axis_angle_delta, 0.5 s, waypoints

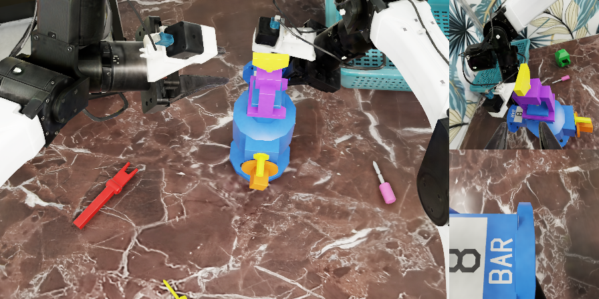R 470 -94 98, 4 56 -83, 100 -10 -2, 9. L 373 16 286, 22 -91 -36, -94 -10 -32, 33. Camera 7 -2 857, 41 1 -91, 0 -100 -1

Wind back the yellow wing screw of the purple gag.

right position: 0.0 -0.3 -0.1; rotation: -0.52 0.78 -0.34 0.8; gripper: 0.0
left position: 1.1 -1.4 0.8; rotation: -0.51 0.69 -0.52 26.9; gripper: 3.4
